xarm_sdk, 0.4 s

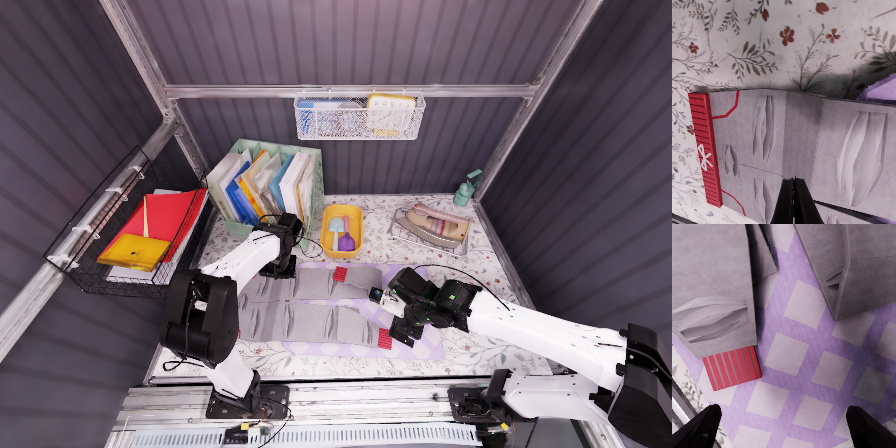R 189 -88 103, 22 20 -96, 90 -41 12, 87. L 324 275 91, 12 26 -96, 1 -96 -26, 0. Camera -44 80 798, 63 1 -78, 1 -100 0
right.set_servo_cartesian([188.5, -88.1, 103.1, 172.8, -15.6, 67.4])
right.set_gripper_position(850)
left.set_servo_cartesian([324.5, 274.7, 90.6, -164.7, -6.7, -1.3])
left.set_gripper_position(0)

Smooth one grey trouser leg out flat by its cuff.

right.set_servo_cartesian([151.8, -61.7, 96.1, 180.3, -6.9, 77.4])
left.set_servo_cartesian([281.6, 379.0, 76.2, -159.9, -1.2, -2.3])
